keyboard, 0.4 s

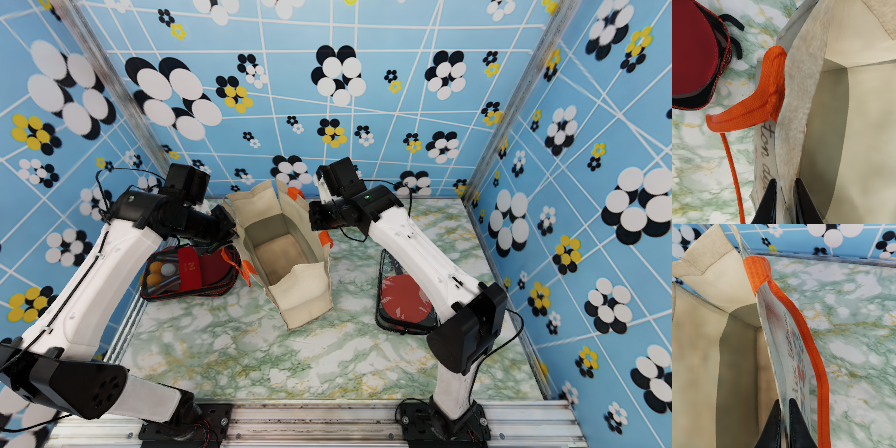R -54 524 451, -51 72 48, 85 35 39, 6. L -257 533 399, 23 88 43, 74 -44 50, 12. Camera 798, 0 77 64, 100 0 0

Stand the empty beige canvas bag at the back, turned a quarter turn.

R> d46 w30 q11 x5 L> d61 f1 s8 q11 j1 x5
